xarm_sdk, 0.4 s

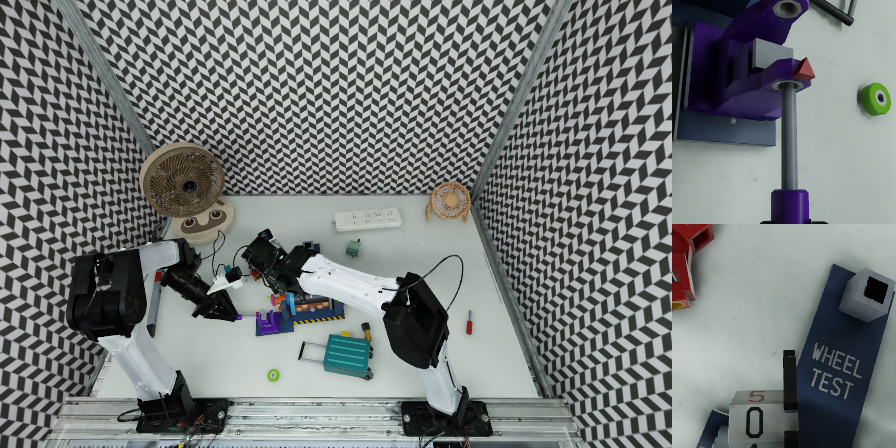R 319 79 157, 59 14 -79, 48 -85 21, 5. L 222 226 80, -30 -70 -64, -85 -11 52, 12. Camera -114 -60 871, 64 1 -77, 1 -100 -1
right.set_servo_cartesian([319.4, 78.9, 156.8, 165.3, -34.8, 37.9])
right.set_gripper_position(43)
left.set_servo_cartesian([222.4, 226.2, 79.8, 140.9, -34.1, -58.0])
left.set_gripper_position(110)

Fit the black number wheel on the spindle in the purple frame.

right.set_servo_cartesian([268.5, 104.7, 179.0, 166.2, -46.9, 24.2])
right.set_gripper_position(0)
left.set_servo_cartesian([222.5, 226.2, 79.8, 141.0, -34.1, -58.1])
left.set_gripper_position(0)
